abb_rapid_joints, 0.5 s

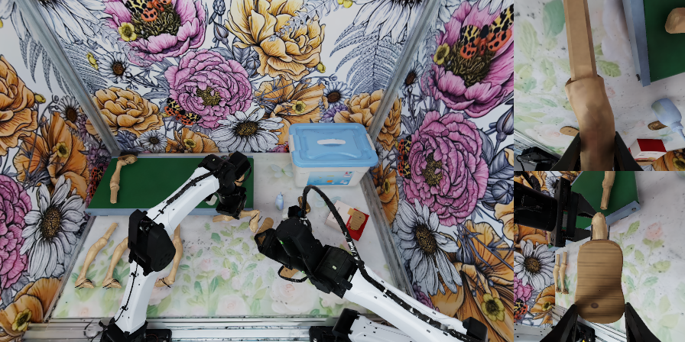R joints 50 58 51 -32 5 67, 213 -71 227, 58 54 -61, -7 -71 -70, 43. L joints -36 130 128 -82 11 -105, 353 10 139, -2 -21 -98, 93 -36 6, 29. Camera -104 -49 901, 65 -1 -76, -1 -100 0
T_ROB_R: MoveAbsJ [49.9,57.6,51.5,-32.2,5.4,66.5], vmax, fine, tool0;
T_ROB_R: g_MoveTo 43.1;
T_ROB_L: MoveAbsJ [-35.6,130.0,127.8,-81.7,10.6,-105.4], vmax, fine, tool0;
T_ROB_L: g_MoveTo 29.0;

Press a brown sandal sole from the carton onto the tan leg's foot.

T_ROB_R: MoveAbsJ [49.8,57.6,51.9,-32.5,5.2,66.5], vmax, fine, tool0;
T_ROB_R: g_MoveTo 40.1;
T_ROB_L: g_MoveTo 0.0;
